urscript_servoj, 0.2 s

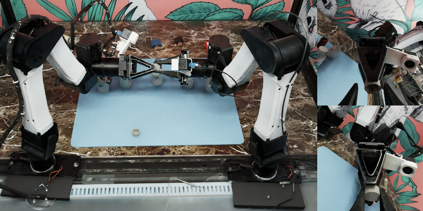R joints 27 97 29 68 -63 -45, 243 -5 172, -1 100 -1, 71 1 70, 22. L joints -25 96 28 66 63 -44, 241 16 169, 1 -100 -2, -68 -2 73, 39. Camera -576 -33 862, 69 2 -72, 3 -100 0
servoj([0.4748, 1.7009, 0.5119, 1.1814, -1.0927, -0.7921]) # right
rq_move(195) # right
servoj([-0.4425, 1.6790, 0.4823, 1.1589, 1.0918, -0.7716]) # left
rq_move(146) # left

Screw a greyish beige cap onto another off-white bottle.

servoj([0.3751, 1.5436, 0.4677, 0.8596, -1.0942, -0.9067]) # right
rq_move(255) # right
servoj([-0.4655, 1.6876, 0.4721, 1.1966, 0.9909, -0.7072]) # left
rq_move(145) # left
